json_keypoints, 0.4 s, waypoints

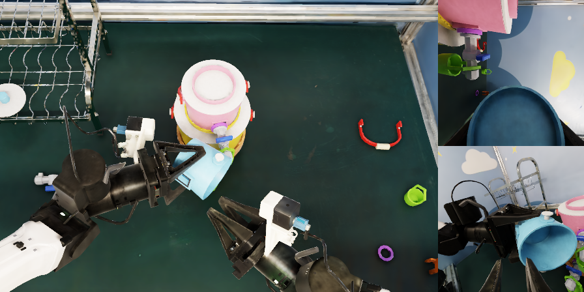R 181 -35 247, 68 73 8, 70 -62 -34, 27. L 268 4 225, 35 -93 -8, 4 -8 100, 76. Camera -4 4 866, 43 -6 -90, -3 -100 5
{"right": {"points": [99.1, -122.1, 237.3, 164.1, -20.1, 255.4, 197.5, -49.5, 239.1]}, "left": {"points": [226.3, 116.5, 235.2, 269.5, 0.6, 272.9, 266.1, 8.0, 177.2]}}

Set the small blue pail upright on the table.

{"right": {"points": [98.8, -121.9, 228.9, 164.9, -19.4, 239.7, 198.5, -50.9, 225.4]}, "left": {"points": [226.2, 116.4, 235.2, 269.1, 1.0, 267.0, 266.0, 7.4, 183.4]}}
